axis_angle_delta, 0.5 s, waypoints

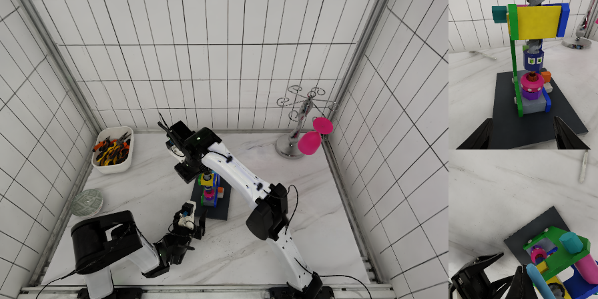R 349 58 207, 25 25 -94, 72 -69 1, 0. L 271 41 85, 93 -29 -21, -30 -95 0, 62. Camera -126 -65 893, 65 0 -76, 0 -100 -1

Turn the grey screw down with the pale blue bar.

right position: 1.5 0.3 0.5; rotation: 0.79 -0.51 -0.34 3.5
left gripper: 6.4
